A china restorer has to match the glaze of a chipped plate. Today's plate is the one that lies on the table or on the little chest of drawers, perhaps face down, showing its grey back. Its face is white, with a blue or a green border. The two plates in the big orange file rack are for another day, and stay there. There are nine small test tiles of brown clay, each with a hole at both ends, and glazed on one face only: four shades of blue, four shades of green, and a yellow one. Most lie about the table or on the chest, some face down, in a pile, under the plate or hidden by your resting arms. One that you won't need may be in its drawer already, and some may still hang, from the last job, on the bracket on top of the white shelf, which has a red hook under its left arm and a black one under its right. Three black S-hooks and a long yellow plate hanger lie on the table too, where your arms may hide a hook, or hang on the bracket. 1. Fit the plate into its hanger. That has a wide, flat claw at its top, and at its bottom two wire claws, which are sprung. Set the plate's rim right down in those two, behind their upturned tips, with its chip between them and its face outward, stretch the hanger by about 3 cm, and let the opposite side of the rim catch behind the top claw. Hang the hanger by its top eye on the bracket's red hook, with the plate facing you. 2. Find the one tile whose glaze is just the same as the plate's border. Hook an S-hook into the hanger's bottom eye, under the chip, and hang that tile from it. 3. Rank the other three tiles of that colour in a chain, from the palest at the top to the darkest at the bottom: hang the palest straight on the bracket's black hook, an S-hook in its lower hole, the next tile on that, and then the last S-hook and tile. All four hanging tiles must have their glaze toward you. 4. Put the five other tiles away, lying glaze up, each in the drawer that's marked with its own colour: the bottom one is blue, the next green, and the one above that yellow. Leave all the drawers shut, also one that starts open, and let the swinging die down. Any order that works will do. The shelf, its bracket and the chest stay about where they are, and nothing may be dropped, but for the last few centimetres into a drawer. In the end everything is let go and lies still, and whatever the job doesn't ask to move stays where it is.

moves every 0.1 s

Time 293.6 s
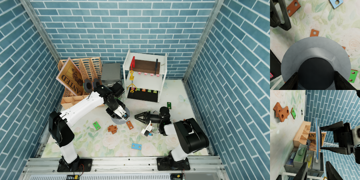C550 R500689344401503510495402483033 L475688349526596500434518427062

R479497510501503499500
R484494514502505500500
R487493515503505500500
R489497511501504500500
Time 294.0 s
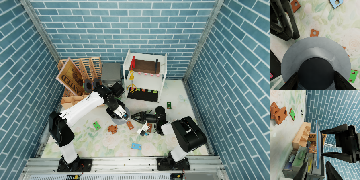C550 R494689345401504511494402482033 L475688349526596500434518427062

R489496509
R490495508
R490494508502502501500
R490495508
